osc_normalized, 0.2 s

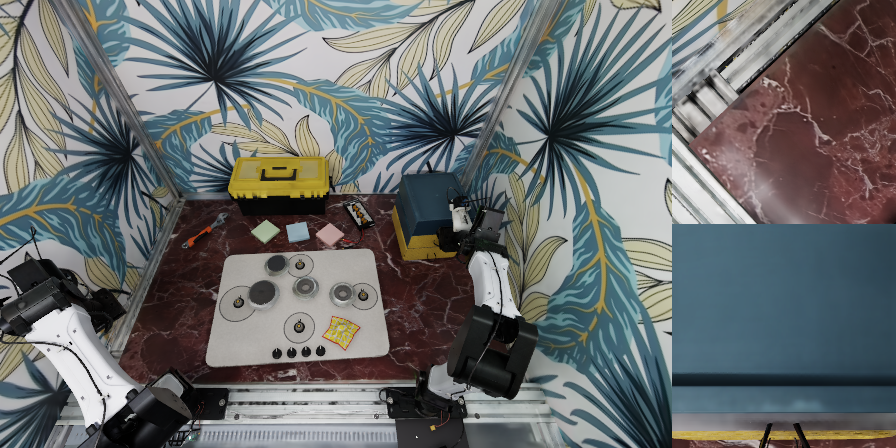R 408 -405 191, 75 6 -65, 9 -100 1, 51. L 135 447 228, 26 27 -93, 73 -69 0, 51. Camera -113 -64 888, 62 -1 -78, -1 -100 1

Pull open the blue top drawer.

[0.002, 0.002, 0.001, -0.001, -0.003, 0.003, -0.10, 0.000, 0.000, 0.000, 0.000, 0.000, 0.000, -0.11]
